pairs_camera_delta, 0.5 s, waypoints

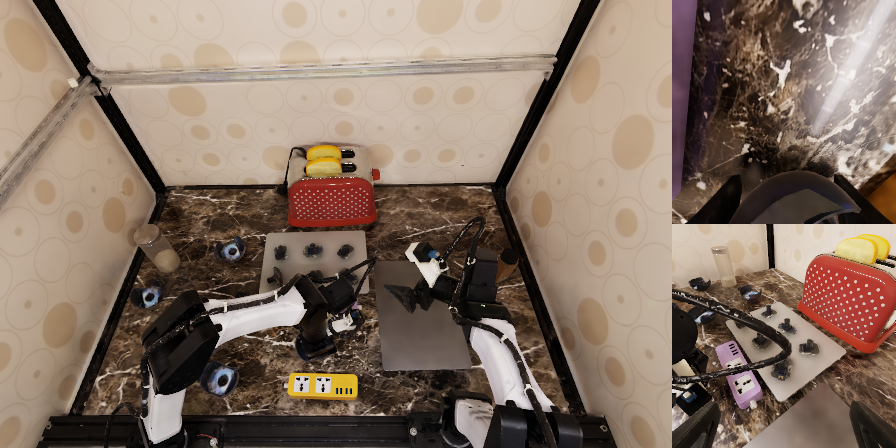R 147 110 816, -76 -24 61, 59 -65 48, 93. L -47 296 889, 3 61 79, 34 74 -58, 67. Camera 903, -3 -61 -79

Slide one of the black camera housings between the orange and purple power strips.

L: position x=+14 y=+0 z=+1 rotation rx=-0.1 ry=+1.2 rz=+2.0 grip=-5
